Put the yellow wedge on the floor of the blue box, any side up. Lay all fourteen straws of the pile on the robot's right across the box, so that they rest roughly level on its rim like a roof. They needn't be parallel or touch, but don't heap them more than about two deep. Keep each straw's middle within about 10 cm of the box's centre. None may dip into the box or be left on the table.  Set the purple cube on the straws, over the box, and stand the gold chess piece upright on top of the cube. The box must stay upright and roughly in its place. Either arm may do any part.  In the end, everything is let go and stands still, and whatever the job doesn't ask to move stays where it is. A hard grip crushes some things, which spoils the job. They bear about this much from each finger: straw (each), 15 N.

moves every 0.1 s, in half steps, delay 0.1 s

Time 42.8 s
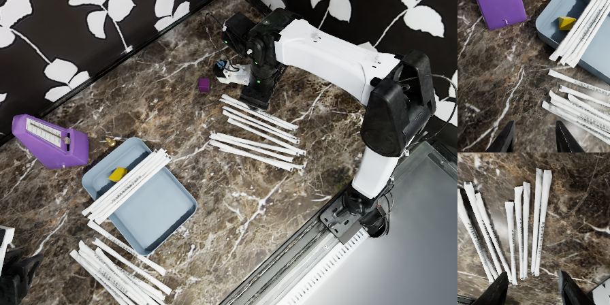C572 R518667340501600496541504591058 L394667241508587549598501482043

hold
hold
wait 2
R505522497500502500500
R510540495
R512566492500506500500
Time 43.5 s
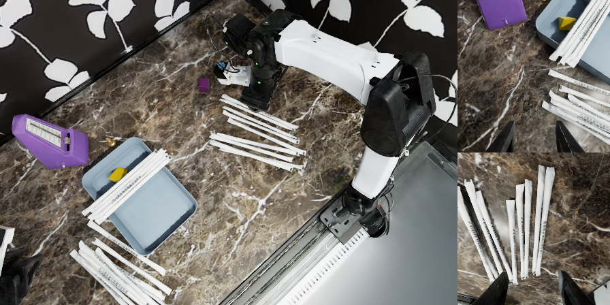C572 R519669339501600494541505591058 L394667241508587549598501482043

R508570497503506503500
R500562503506506505500
R492552509509506508500
R487544515509506508500
R488540514508504506500
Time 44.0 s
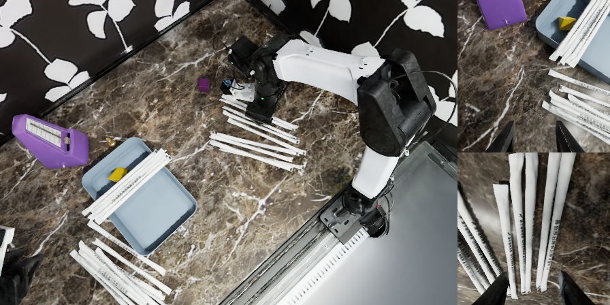C572 R523681336504600491542506591058 L394667241508587549598501482043

R490534512506504505500
R492528509505504504500
R494524508505504504500
R495522506503504503500
R496524505
